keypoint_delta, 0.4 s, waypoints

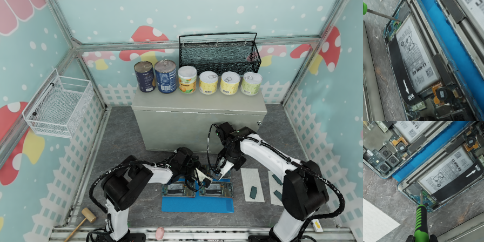R 193 806 383, 1 100 4, -72 -2 70, 12. L 85 885 400, 73 63 27, -41 71 -57, 0. Camera 908, -2 78 62, 100 3 0

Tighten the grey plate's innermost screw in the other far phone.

R500504501491499509509500492
